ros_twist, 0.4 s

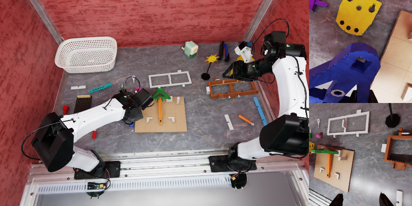R 308 -286 245, 37 44 -82, 11 -90 -43, 42. L 224 154 79, 34 17 -92, 30 -95 -7, 12. Camera -133 34 831, 49 0 -87, -5 -100 -2

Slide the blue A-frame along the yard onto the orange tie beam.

right_twist: {linear: {x: 0.000, y: 0.000, z: 0.000}, angular: {x: 0.00, y: 0.00, z: 0.00}}
right_gripper: {position: 0.043}
left_twist: {linear: {x: 0.012, y: -0.070, z: 0.023}, angular: {x: -0.10, y: -0.50, z: 0.02}}
left_gripper: {position: 0.000}
